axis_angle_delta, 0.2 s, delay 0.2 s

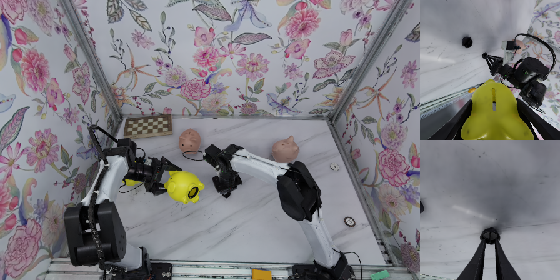R 299 13 30, 0 -1 -100, 37 -93 0, 15. L 264 201 187, 13 -83 -54, 57 -39 72, 73. Camera -136 62 884, 64 2 -77, 1 -100 -1

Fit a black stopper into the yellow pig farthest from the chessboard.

right position: 0.0 0.0 0.1; rotation: -0.02 0.04 1.00 0.1; gripper: 0.7
left position: 0.0 0.0 0.0; gripper: 3.4
